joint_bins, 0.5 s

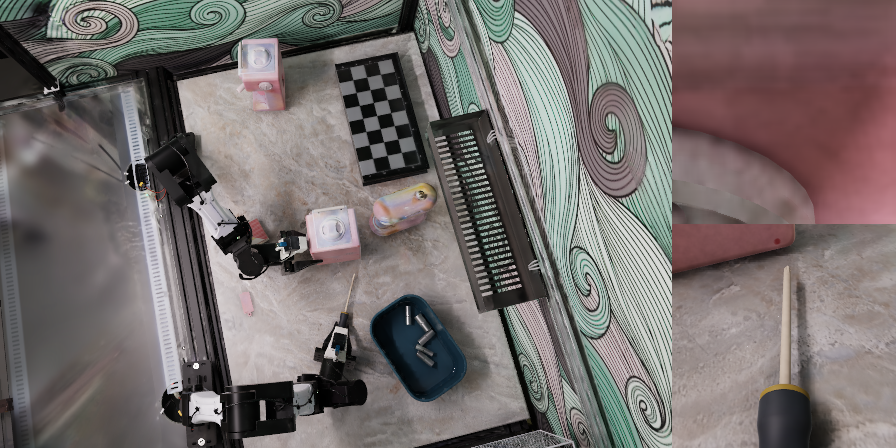R joints -3 123 43 29 -64 -46, 366 -168 13, 32 89 -34, 94 -34 -1, 24. L joints -60 115 42 48 -59 -21, 327 23 92, 98 1 -21, 1 -100 0, 52. Camera 343 -236 1417, 3 23 -97, 99 -13 0

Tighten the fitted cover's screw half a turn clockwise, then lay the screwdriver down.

128 126 127 127 128 128 110 116 117 120 113 119 116 232
